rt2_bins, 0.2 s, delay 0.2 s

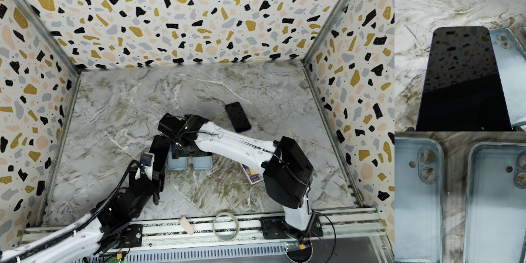R 267 22 71, 19 0 -98, 4 -100 0, 91. L 215 165 65, 82 -20 -53, -26 -96 -4, 71. Camera -8 10 775, 45 -1 -89, -5 -100 -1

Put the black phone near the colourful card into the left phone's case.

0 133 110 128 131 115 131 1 119 112 126 128 127 133 172
